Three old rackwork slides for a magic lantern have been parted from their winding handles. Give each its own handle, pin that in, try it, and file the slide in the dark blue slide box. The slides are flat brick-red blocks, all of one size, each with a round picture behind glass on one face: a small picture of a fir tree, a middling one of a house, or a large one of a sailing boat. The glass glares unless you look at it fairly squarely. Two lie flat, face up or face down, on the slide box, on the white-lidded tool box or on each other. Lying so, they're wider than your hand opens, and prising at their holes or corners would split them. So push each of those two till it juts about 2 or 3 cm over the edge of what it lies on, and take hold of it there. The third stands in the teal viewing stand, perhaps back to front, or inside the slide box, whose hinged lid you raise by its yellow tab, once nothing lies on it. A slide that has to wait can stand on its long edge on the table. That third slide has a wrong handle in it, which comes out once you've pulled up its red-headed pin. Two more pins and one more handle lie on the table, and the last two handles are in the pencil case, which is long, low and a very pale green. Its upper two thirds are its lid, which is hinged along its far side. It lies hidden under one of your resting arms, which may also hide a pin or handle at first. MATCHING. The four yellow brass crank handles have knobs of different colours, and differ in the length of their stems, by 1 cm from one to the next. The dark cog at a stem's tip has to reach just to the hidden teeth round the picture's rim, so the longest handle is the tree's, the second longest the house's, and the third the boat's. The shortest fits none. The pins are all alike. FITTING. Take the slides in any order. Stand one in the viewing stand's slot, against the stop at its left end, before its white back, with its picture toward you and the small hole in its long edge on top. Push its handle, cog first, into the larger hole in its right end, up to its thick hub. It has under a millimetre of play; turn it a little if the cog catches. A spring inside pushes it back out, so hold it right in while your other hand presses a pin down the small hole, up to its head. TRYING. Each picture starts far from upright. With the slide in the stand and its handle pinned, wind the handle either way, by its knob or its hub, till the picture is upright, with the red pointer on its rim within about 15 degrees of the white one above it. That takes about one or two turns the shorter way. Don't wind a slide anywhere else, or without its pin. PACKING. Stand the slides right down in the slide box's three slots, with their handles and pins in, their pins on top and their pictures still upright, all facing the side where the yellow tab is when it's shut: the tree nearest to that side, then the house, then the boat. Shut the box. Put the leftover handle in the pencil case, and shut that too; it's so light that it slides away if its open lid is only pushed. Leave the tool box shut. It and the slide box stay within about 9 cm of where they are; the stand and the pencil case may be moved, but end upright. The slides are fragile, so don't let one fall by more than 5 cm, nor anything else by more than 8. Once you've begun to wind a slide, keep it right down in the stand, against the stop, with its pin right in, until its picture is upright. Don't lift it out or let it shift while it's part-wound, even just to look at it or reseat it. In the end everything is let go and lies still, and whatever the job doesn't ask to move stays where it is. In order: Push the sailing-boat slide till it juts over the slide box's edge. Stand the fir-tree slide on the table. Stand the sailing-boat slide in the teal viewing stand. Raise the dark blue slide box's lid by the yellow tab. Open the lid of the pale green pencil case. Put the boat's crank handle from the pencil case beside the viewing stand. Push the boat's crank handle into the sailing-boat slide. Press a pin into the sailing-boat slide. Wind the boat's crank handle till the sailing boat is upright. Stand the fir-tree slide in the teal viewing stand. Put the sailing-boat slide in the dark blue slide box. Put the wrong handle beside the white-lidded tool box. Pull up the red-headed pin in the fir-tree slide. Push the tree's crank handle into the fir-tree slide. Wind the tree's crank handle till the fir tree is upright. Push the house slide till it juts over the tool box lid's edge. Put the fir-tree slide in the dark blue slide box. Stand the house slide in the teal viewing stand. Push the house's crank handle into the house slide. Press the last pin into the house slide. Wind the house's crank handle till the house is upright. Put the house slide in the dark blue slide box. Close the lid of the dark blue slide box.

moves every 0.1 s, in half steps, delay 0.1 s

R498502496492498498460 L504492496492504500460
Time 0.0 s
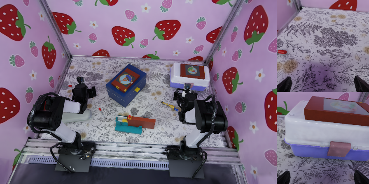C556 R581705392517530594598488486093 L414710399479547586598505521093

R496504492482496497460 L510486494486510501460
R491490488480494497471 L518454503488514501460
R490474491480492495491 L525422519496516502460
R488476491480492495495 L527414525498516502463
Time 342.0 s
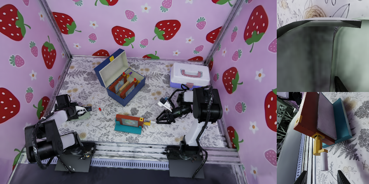C556 R531708338411538474510571569044 L402725365493583555512556418034

L495494512512500503500
L497494510510500503500
L497494512508500504500
L497494510508500502500
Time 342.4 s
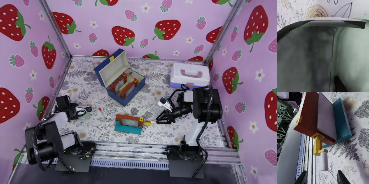C556 R531708338411538474510572569044 L402724365492581558512558420034

L497494510506500502500
L497494510506500502500
L496494508
L498494508
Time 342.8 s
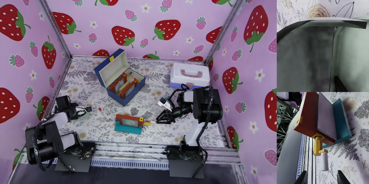C556 R531708338411538474511572569044 L402724365492580559511560420034

L498496506
L498496506
L498498504
hold
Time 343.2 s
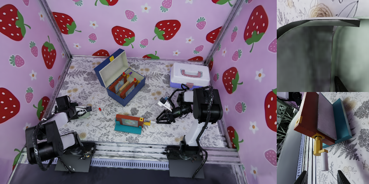C556 R531708338411538474511572569044 L402724366491580560511561421034

hold
hold
hold
R494506500500500500488 L505488482496502498500
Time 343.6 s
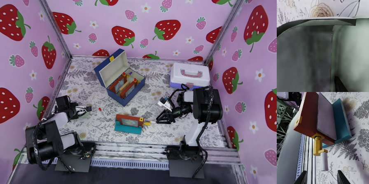C556 R531708338411538474511571569044 L402724366491579560511561421034

R486512501498502500488 L510478463494502498500
R480514499498504500493 L513462449492502498500
R474514499 L517456441490502497500
R474510499502502502500 L515456439488502495500
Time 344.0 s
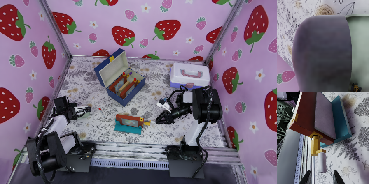C556 R530710337412540474512572568033 L402719363490577562510563423034

R474508501 L513452443488502495500
R480504503504502504500 L512460453488500495500
R486498507502504506500 L510468463490500497500
R491494510502504506500 L505478488482498495500
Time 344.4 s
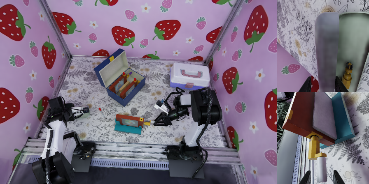C556 R527712336413541473512571569033 L402709358490577563510564424034

R492494508500504506500 L499476510478498495500
R492492506500502506500 L496470532474498495500
R492492504500502506500 L494466542472498495500
R492492502 L494468538478498497500
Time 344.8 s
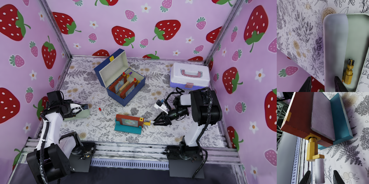C556 R527712336413541474513571569033 L402706361493583555511555417034

R494496502 L496470530482496499500
R498498502 L498484508488496501466
L502490496490496501466
L501498488492496500487
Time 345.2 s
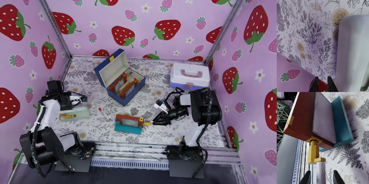C556 R526711337412539475512571569033 L401702367494587549511549414007

L501496490492496500500
L502496492494496500500
L502494492494498502500
L500508492498498502500
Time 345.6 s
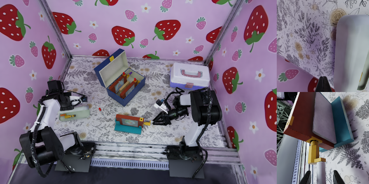C556 R526711337411539475512571569033 L402703366494588547512547413000

L500522492
L499536490
L501548486
L501542484
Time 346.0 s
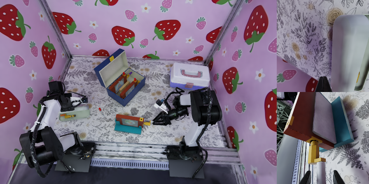C556 R526711337411539475512571570033 L402705365493589545512546412000

L503534484
L501522482
L501516478502500502500
L501516474
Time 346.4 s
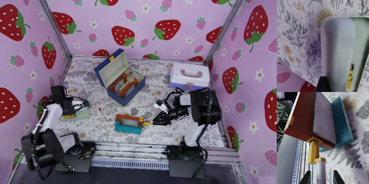C556 R526711337411539475511571570033 L403710362493589545512546412000

L500518470
L502526464
L504530464
L506534464
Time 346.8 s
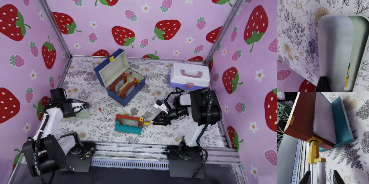C556 R526711337411539475511571570033 L403710359492588548513548413000

L506534464
L504534468496504498500
L505534472
L507532478
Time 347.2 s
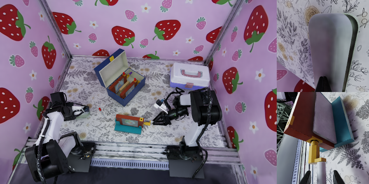C556 R526711337411539475511571570033 L403713355491588547513548413000

L509528482
L507526486
L507526488
L507524490
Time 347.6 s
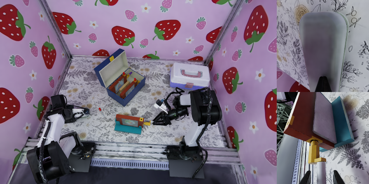C556 R526711337412539475511571570033 L403716353492589545513546412000

L506518494
L506512498
L506512498
L506512498
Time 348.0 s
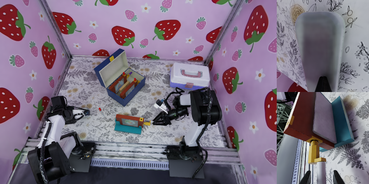C556 R526711337412539475511571570033 L403718352492589545513546412000

L506512498
L506512496
L506508496
L506508496
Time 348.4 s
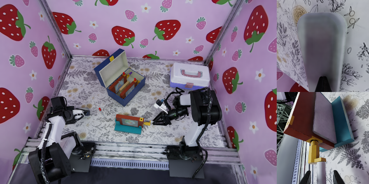C556 R526711337412539475511571570033 L403718353492587548511548413000

L504508494
L504508492
L504508492
L504508492
L505492488494498496500
L507474486492498496500
L505456486492496496500
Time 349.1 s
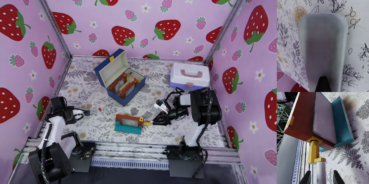C556 R526711337412539475511571570033 L404718353493587548511548413000

L502436494496496498500
L496438506500492500528
L495450510500490500528
L498468506494480494519
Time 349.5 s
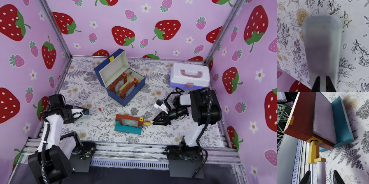C556 R526711337412539475511571570033 L404712351494590544513545411018

L498476504490470493500
L500474508486460491500
L501468510485454489500
L505462514485448487500
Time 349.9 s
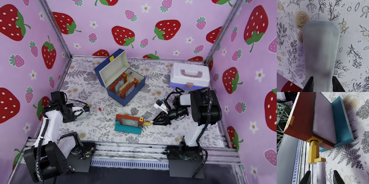C556 R526711337412539475511571570033 L407712350497593536525535410027

L507460514485444487500
L511458513485444487500
L513458511483442487500
L515460511483442489500
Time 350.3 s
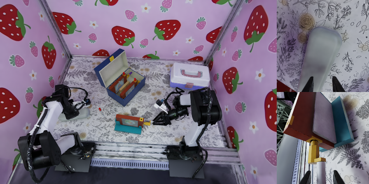C556 R526711337412539475511571570033 L410709352499597524547522414027

L519462511483442489500
L521466511484442491500
L521466511482442491500
L521468513482442491500
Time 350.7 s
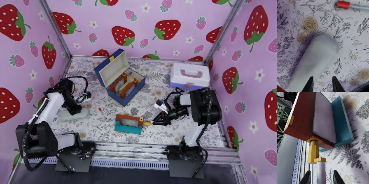C556 R526711337412539475511571570033 L414705354502599514568509427027

L523470513482442491500
L527472513482442491500
L529474513482442493500
L529478513482442493500
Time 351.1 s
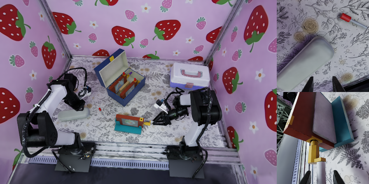C556 R526711337412539475512571570033 L418703356505600504584498446027

L529482513482444495500
L529486513480444495500
L529488513480444495500
L529492513480444497500
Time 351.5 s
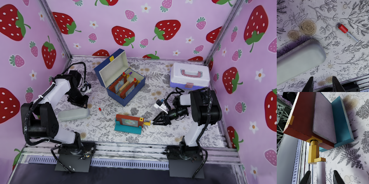C556 R526711337412539475512571570033 L422703359509600496595490470027

L529494513480444499500
L531498514478446499500
L529502515478446499500
L529508517478446501500
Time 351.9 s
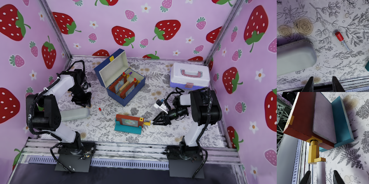C556 R526711337412539475512571570033 L427705361514598487599486496027

L529512515476446501500
L531516518476446501500
L531520522478446501500
L531522524480450501500
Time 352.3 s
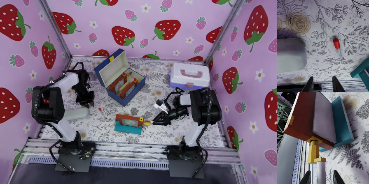C556 R526711337412539475512571570033 L431710362519596478596486523027

L527520527484458503500
L525514527488464503500
L517506521494474502500
L515500521496480502500
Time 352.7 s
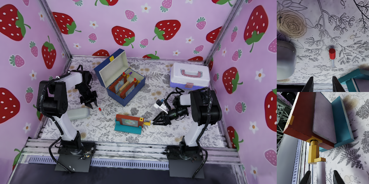C556 R526711337412539475512571570033 L435715364524593473590489542027

L513500519496484502500
L513502517494486500500
L515502517494488500500
L515500517494488500500
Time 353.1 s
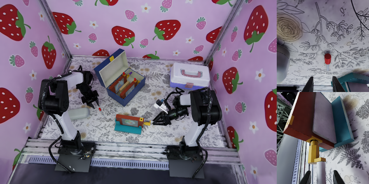C556 R526711337412539475512571570033 L436717366527592473586489550027

L513500517496490500500
L509496514498492502500
L506494510
L504490508
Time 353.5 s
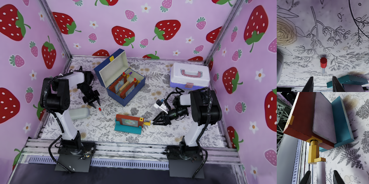C556 R526711337412539475512571570033 L438719368530592473584489554028

L504490506
L502490506
L502490506
L500492502
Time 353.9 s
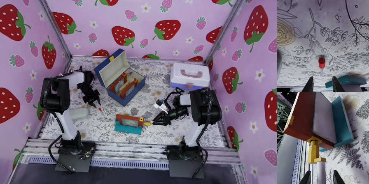C556 R526711337412539475512571570033 L438718369530592474583488554028

L498496496
L498500492494500502500
L496500494
L498500498
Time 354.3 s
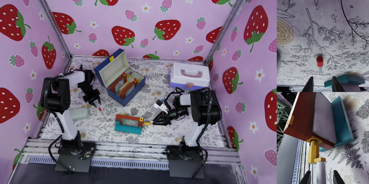C556 R526711337412539475512571570033 L439718369530592474583489555028

hold
hold
hold
L500510502
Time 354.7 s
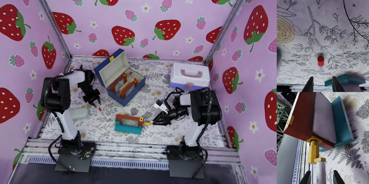C556 R526711337412539475512571570033 L438718368529592473583490555028

L500518502504500502500
L502526502
L502534500
L502528498
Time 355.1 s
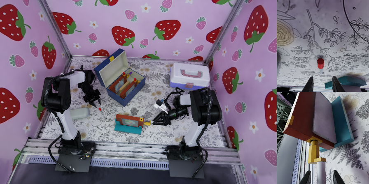C556 R526711337412539475512571570033 L439719369528592473583490555028

L502528498
L502526498
L502528496
L502528494
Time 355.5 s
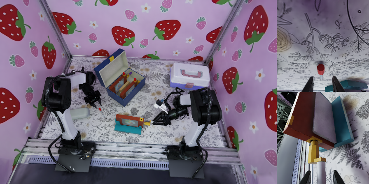C556 R526711337412539475512571570033 L439722369528592474583490555028

L502528494
L502528494
L502522494
L500516496
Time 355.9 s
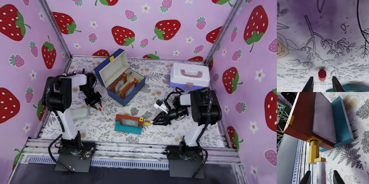C556 R526711337412539475512571570033 L439725368528592474583490555028

L500512498
L500510498
L500510496
L500510496
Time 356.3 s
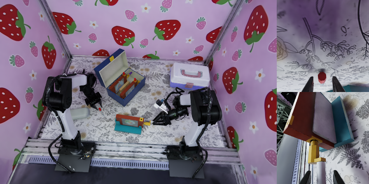C556 R526711337412539475512571570033 L439725368528592474583490555028

L500508496
L500506498
hold
hold
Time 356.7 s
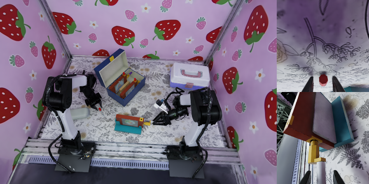C556 R526711337412539475512571570033 L439726367528592474583490555028

hold
hold
R500500500500500500477 L500500500498502500472
R500500500500500500477 L500500500498502500472
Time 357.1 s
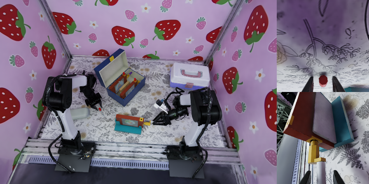C556 R526711337412539475512571570027 L439726367528592475583490555020

R500500500500500500488 L500498500498502500489
L500498500498502500489
L500498500498502500489
hold
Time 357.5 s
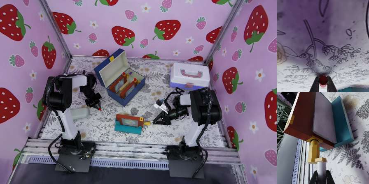C556 R526711337412539475512571570012 L439727367528592474583490555011

hold
hold
hold
hold
R492498502 L500478498
